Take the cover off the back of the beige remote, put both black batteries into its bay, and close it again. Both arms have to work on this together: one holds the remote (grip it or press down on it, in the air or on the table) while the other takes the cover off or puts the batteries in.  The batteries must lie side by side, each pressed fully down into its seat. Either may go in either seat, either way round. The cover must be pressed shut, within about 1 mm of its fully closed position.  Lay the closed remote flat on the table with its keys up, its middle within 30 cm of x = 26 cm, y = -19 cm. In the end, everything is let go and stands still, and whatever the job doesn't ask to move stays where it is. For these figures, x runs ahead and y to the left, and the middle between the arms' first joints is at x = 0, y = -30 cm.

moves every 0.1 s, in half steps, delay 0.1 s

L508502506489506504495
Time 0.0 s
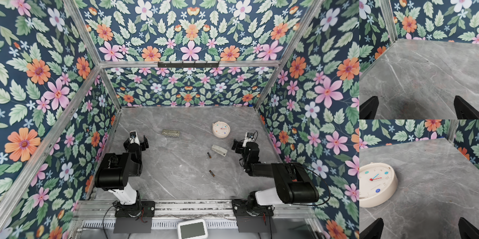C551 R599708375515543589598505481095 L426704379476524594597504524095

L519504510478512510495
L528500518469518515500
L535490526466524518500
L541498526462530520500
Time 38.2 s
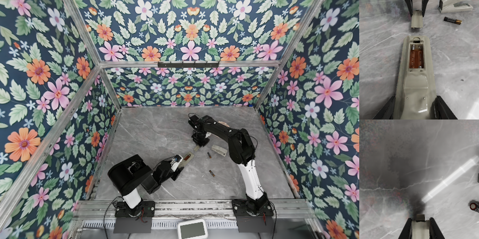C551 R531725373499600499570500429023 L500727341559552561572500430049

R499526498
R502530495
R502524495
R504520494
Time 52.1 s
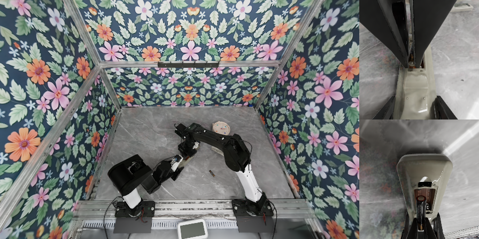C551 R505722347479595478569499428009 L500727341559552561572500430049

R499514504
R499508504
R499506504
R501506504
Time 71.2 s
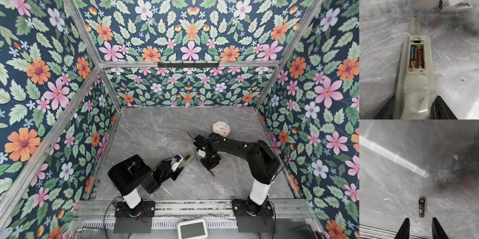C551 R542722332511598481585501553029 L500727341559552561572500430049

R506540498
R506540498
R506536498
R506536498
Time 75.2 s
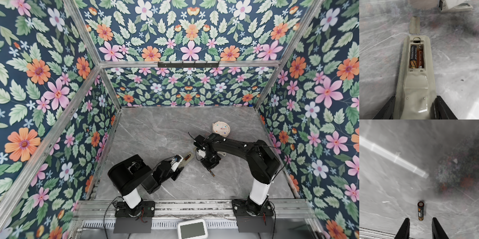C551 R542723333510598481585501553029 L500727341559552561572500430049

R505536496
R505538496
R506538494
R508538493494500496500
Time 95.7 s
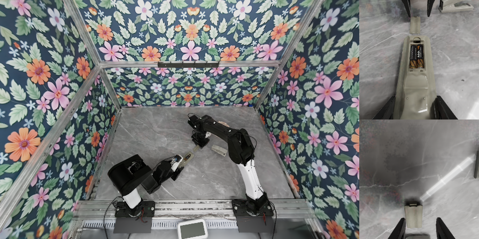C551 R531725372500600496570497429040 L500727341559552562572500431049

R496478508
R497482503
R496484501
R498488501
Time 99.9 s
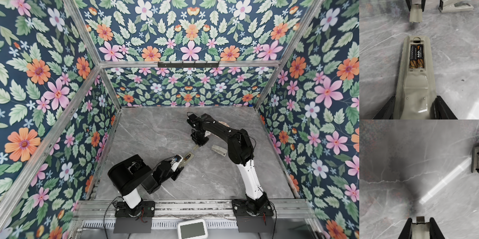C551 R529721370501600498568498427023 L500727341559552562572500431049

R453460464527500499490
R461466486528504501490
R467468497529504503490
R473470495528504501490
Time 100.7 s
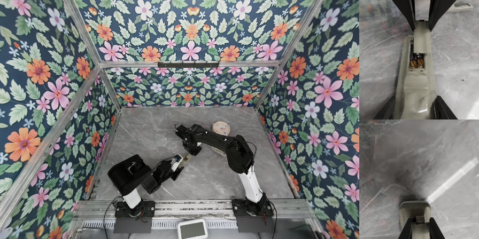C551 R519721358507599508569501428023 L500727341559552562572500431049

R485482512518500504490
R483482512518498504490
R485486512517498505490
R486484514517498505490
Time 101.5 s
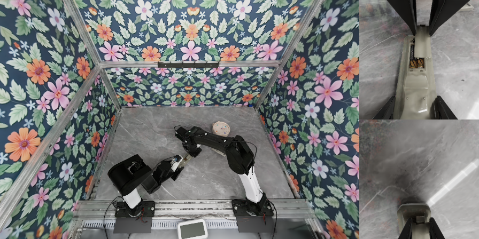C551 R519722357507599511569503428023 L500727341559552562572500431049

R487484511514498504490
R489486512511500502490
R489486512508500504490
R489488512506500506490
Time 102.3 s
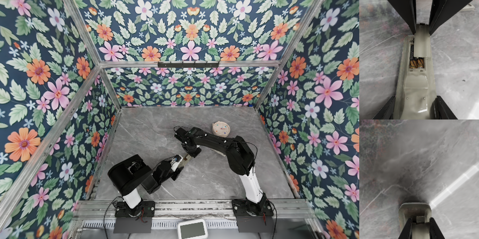C551 R518721358508599515569505428023 L500727342559552562572501431049

R492492507
R492492507
R492492507
R499494503
R513500489496498495490
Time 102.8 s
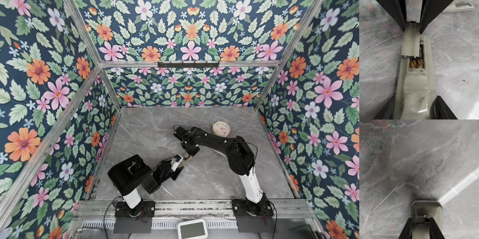C551 R515720360503598519568512428023 L499727342559552562572501431049

R516504486493498492490
R516504486494498494490
R516506486494498494490
R511504490496498495490
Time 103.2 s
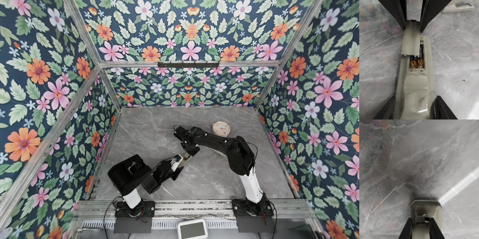C551 R516720360504598519568511428023 L499727342559552562572501431049

R507506491
R506506494
R505506496
R503504497
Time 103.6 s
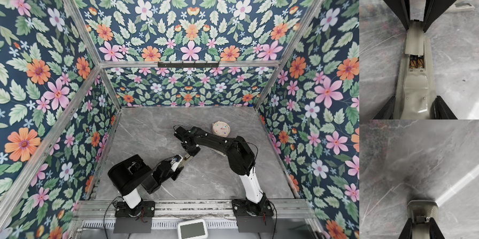C551 R517720359505598518569509428023 L500727342559552562572501431049

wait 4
R498504501
R496508501500498500490
R494510502
R492512503500496500490
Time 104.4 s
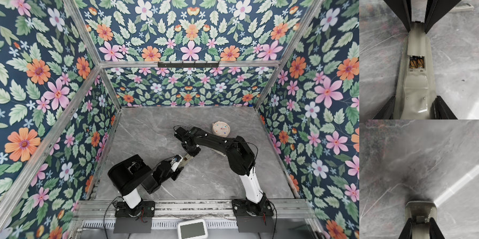C551 R517721359506598517569508428023 L500727341559552562572500431049

R492512503
R494512502
R494512500
R494512500
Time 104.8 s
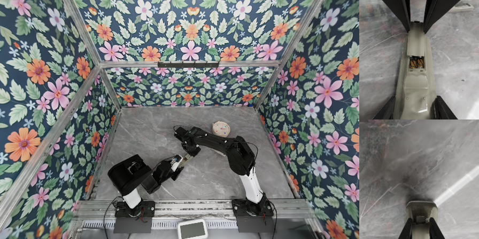C551 R517721359506598517570508429023 L500727341559552562572500431049

R494512500
R494512500
R494512500
R496512499
R497512499
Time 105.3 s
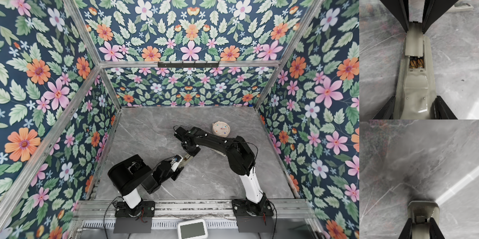C551 R516721359505598518570509429023 L500727341559552562572500431049

R499512498
R502512499
R502510499
R500504500
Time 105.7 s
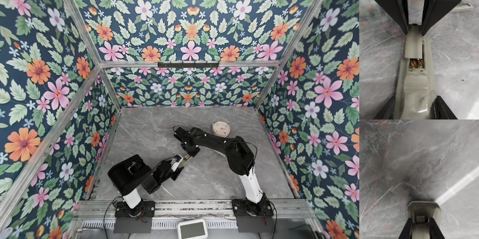C551 R516722359505598518570509430023 L500727341559552562572500431049

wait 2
R506504492497500499490
R509508484494498496490
R515510476492498494490
R518514468488498491490
R516514462488498491490
R513516457488498489490
R509516454486498490490
R504516450486498490490
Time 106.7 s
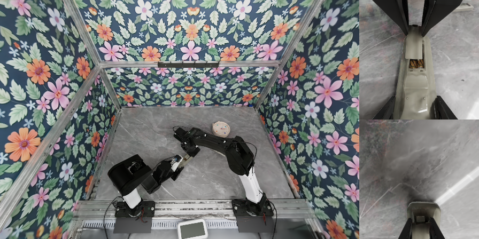C551 R516722359506598518571509430023 L500727341559552562572500431049

R498516448482498491490
R493516445480498490490
R493518450478498491490
R493514462480500492490
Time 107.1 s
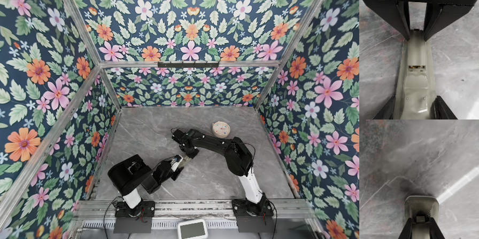C551 R514722356508598517572506431023 L500727341559552562572500430049

R499512468483502493490
R501512472485502495490
R503512471486502496490
R501512472487502498490
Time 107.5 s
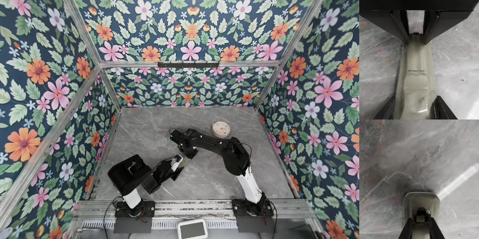C551 R514722355510598514572503431023 L500727341559552561572500430049

R498510477488502502490
R498508482487504505490
R496506489488504508490
R495504491488504508490
R495504491490502508490
R495502493492502507490
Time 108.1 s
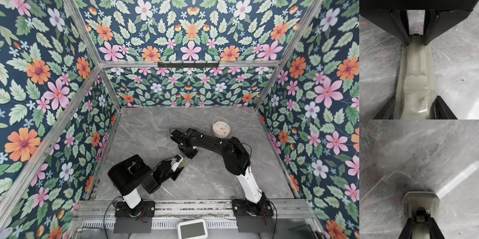C551 R514723355508599512572503430023 L500727341559552561572500430049

R495502493493502505490
R495502493493502505490
R495502493493502505490
R495502493493502505490
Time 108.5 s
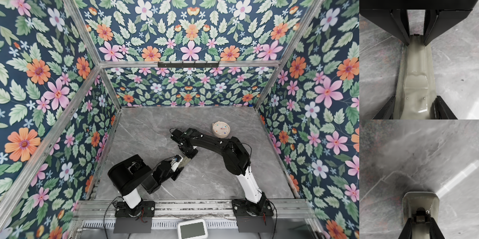C551 R514723355508599511571502430023 L500727341559552561572500430049

R495502493495502504490
R495500493
R495500493
R495500493
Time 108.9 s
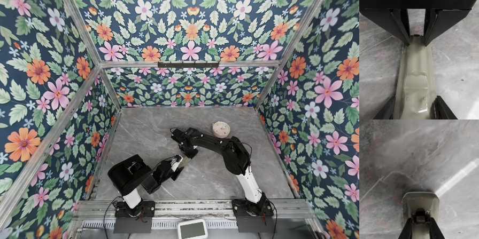C551 R514723355507599510571502429023 L500727341559552561572500430049

R495500493
R496500495
R496500495
R499500496498500501514
R500500500500500500514
R501492502498500501510
R510480516502500499500
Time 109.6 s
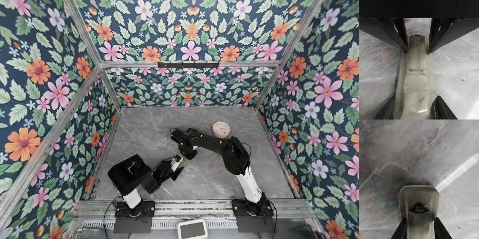C551 R512724352504600505571501430035 L500727341559552561572500430049

R516472526497502503500
R518468532491502510500
R519474536496500506500
R523482534
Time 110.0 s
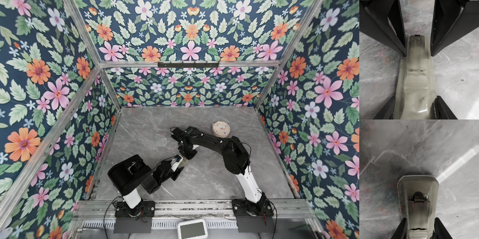C551 R510722351498600497570499429035 L500727341559552561572500430049

R520488527507498495500
R518488526511498494500
R516488528513498495500
R515488531513498495500
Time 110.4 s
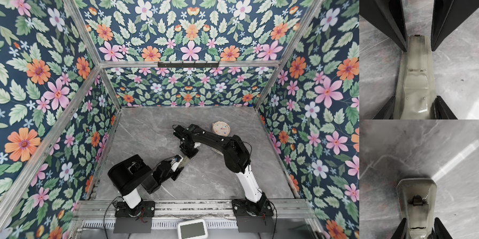C551 R511722351497600493570497429035 L500727341559552561572500430049

R514488529513498495500
R514488527513500495500
R512490521511500496500
R508490516508502497500
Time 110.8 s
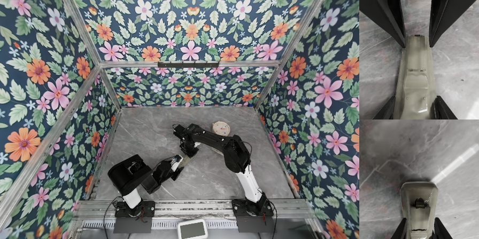C551 R512721353498600496571498430035 L500727341559552561572500430049

R503490509
R499492504
R498494501
R497494499
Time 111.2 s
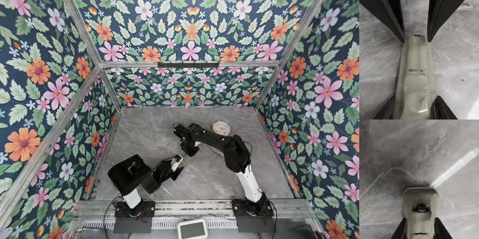C551 R513721355500600499571499429035 L500727341559552561572500430049

R497494499
R497494499
R497494499
R497494499
R497494499
R497494499
R497496499
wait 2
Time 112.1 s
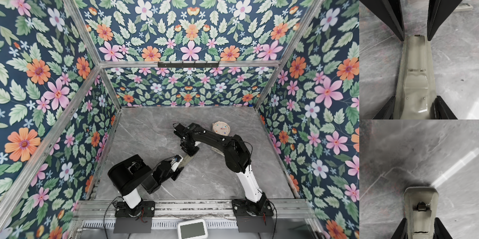C551 R513720355499600499571500429035 L500727341559552561572500430049

hold
hold
R502504499498500501465
R502508499498502501465
R502512499500502500486
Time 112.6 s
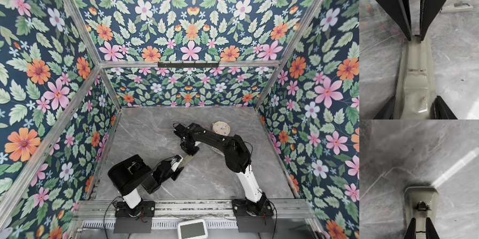C551 R513720355499600499571500429007 L500727341559552561572500430049

R504516499
R502520495
R501522491497500499500
R496520489496500501500
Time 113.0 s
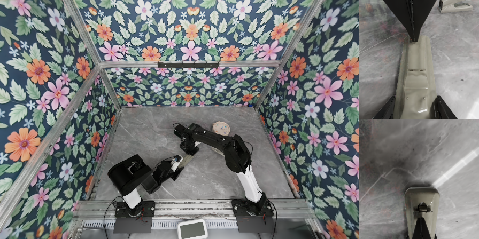C551 R513721355499600500570501429000 L500727341559552561572500430049

R491516486
R495516487
R498516488
R498516488
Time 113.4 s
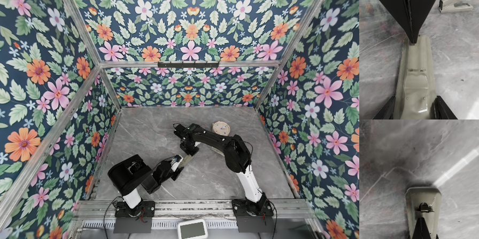C551 R512721355498600500569501428000 L500727341559552561572500430049

R500516487
R500520489
R505524490
R504522494497500497500
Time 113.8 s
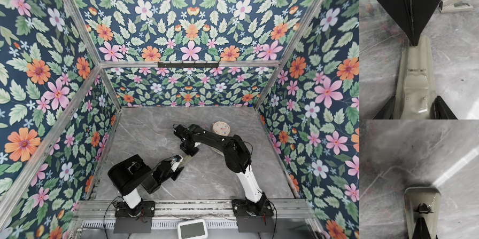C551 R512722354497600499569501428000 L500727341559552561572500430049

R509526497
R511524496498500494500
R509524497498500494500
R511524496498500494500
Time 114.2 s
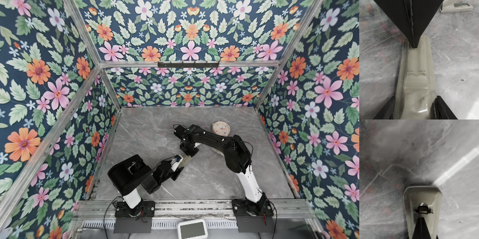C551 R512723354497600499569502428000 L500727341559552561572500430049

R511524496497500492500
R511524496497500492500
R511522496497500492500
R511522496497500492500
R512522498497500492500
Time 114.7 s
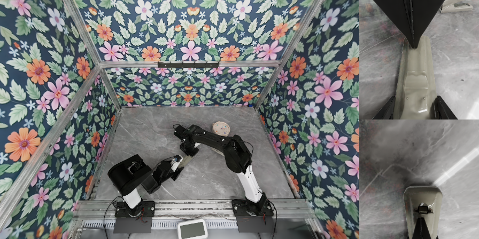C551 R512723354496600499569502428000 L500727341559552561572500430049

R509520497497500492500
R508516499498500494500
R506512500
R506512500
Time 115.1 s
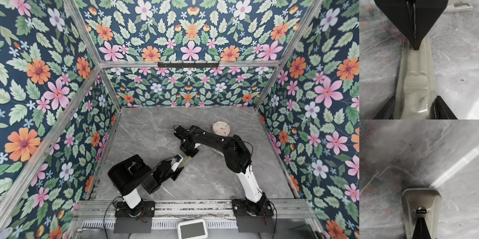C551 R512724354497600499569501428000 L500727341559552561572500430049

R506512500
R506510500
R506510500
R506510500
R506510500
R506510500
R506510500
R506510500
R510484503499500496540
R512458509499500496540
R523434500493500492540
R525404498490500491540
R524410496492500494538
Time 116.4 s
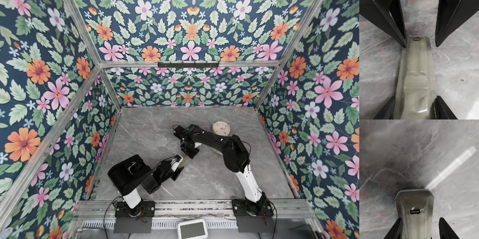C551 R514721353503600496569495428056 L500727341559552561572500430049

R539426478482500485519
R557444457472498476500
R564440446474498480500
R570430441480500486500
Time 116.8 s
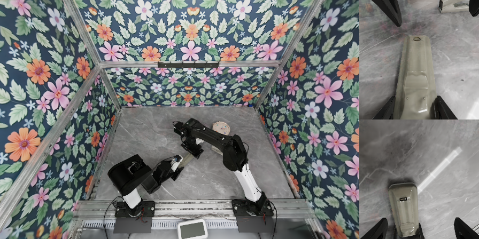C551 R519714351512598488568483428085 L500727341559552561572500430049

R552434456488502496500
R529428475508502516500 L500474500
R509426490525504534500 L500446500
R496430499537504544500 L499428504492498488490
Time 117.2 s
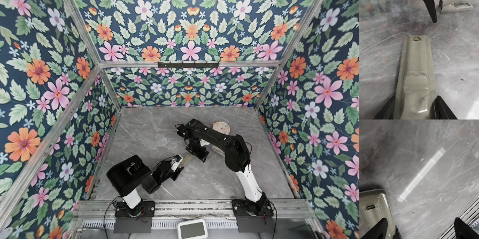C551 R528711344520596480565472430085 L499726341559553561572500430049

R474434518545506554500 L507416513486496473490
R462444530548506559500 L514424523480492461490
R457452534548506559500 L519432523477492453490
R454452538549506561500 L523432522475494447490
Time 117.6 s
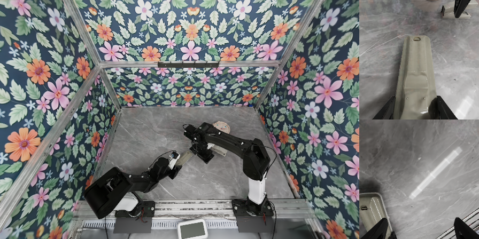C551 R530707342504600495567494426085 L496721340559556557575488435049

R451446541552506562500 L526422525477494442490
R447438542552506564500 L532408529481494439490
R445432543552506564500 L535400532484496438490
R444430545555504565500 L535396532485496440490
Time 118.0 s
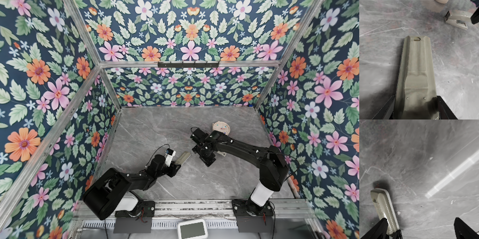C551 R529708343486598513564519426085 L495721340565557550575461447049

R444426545555504565500 L533396533485496440490
R446422545555504565500 L531396534485498440490
R443414548556502567500 L528396532486498441490
R443410548558502569500 L529396534486498441490
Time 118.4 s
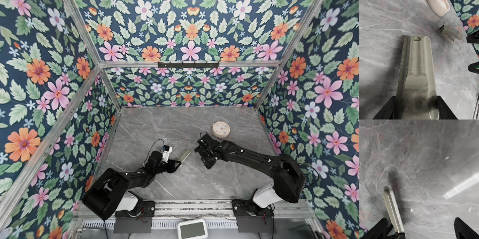C551 R528709344468590530556543429085 L496717341573551545568436463049

R443404548559502570500 L528396532488500443490
R442398546559502570500 L527396533486500443490
R440390547561500572500 L525396534486502443490
R442382546562500574500 L525394534487502445490
